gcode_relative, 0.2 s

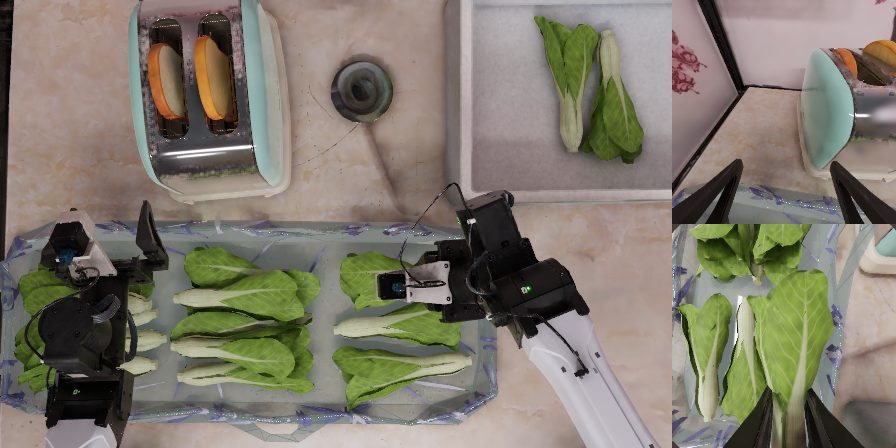R 325 -82 92, -4 49 -87, 100 6 -1, 30. L 410 328 145, 93 9 -36, 10 -99 2, 94. Camera 366 10 953, 4 3 -100, 0 -100 -3

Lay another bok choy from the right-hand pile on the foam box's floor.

T1 G91 G1 X-0.4 Y-0.1 Z2.4 A0.0 B-0.1 C-0.1 S24.6
